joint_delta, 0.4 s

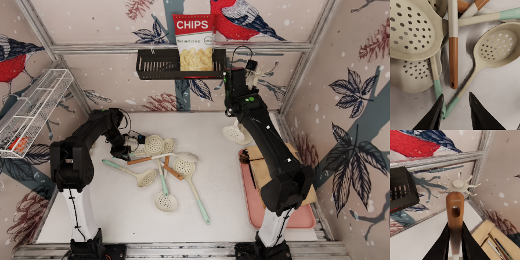R joints 20 104 114 -40 44 21, 499 -259 379, 81 -45 -37, -48 -87 -1, 19. L joints -2 122 103 -75 13 81, 389 255 83, -9 -21 -97, -99 -12 12, 41. Camera -113 -56 874, 64 0 -77, -1 -100 0

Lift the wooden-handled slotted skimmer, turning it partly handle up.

R490530542467502486481 L493593513513498504499
